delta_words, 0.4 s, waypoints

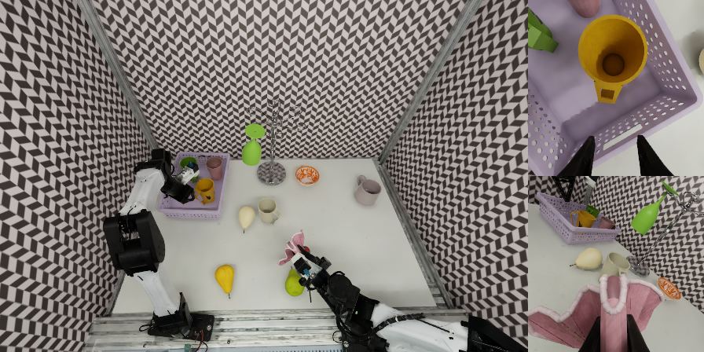R 119 710 273, -52 16 84, 70 -49 52, 18. L -289 741 503, 20 94 28, 86 -3 -52, 42. Camera 879, 1 77 63, 100 -1 0

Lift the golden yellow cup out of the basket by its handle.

R tipaway 0 close 18 L left 13 down 21 away 15 tipaway 5 cw 9 tipright 1 open 1
